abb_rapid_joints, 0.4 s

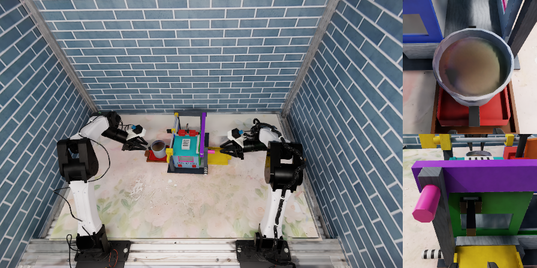R joints -4 119 85 -62 -75 -97, 384 -173 141, 5 96 -26, 100 -5 0, 24. L joints 4 132 111 -77 51 101, 428 204 108, -4 -79 -62, -100 5 0, 29. Camera -120 -86 875, 63 1 -78, 0 -100 -2
T_ROB_R: MoveAbsJ [-3.8,119.2,84.6,-61.6,-74.7,-96.9], vmax, fine, tool0;
T_ROB_R: g_MoveTo 23.9;
T_ROB_L: MoveAbsJ [3.8,131.8,110.7,-77.5,51.5,101.0], vmax, fine, tool0;
T_ROB_L: g_MoveTo 29.4;

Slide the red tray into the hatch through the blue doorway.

T_ROB_R: g_MoveTo 23.7;
T_ROB_L: MoveAbsJ [3.7,133.8,108.1,-74.7,57.0,102.4], vmax, fine, tool0;
T_ROB_L: g_MoveTo 29.3;
